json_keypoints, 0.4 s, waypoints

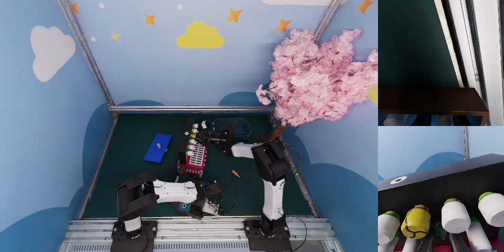R 416 22 168, 21 97 -10, 94 -23 -23, 20. L 82 3 20, -2 -10 -100, -96 29 0, 28. Camera -131 65 903, 65 -1 -76, -1 -100 1
{"right": {"points": [390.7, -95.1, 180.4, 397.0, 26.2, 172.8, 434.8, 17.0, 163.5]}, "left": {"points": [85.2, 14.6, 139.9, 59.6, 10.0, 20.4, 105.0, -3.8, 20.6]}}

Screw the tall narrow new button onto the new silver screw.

{"right": {"points": [390.7, -95.1, 180.8, 390.0, 27.9, 174.8, 441.8, 15.2, 161.5]}, "left": {"points": [85.3, 14.0, 140.0, 72.8, 6.0, 20.5, 91.9, 0.2, 20.5]}}
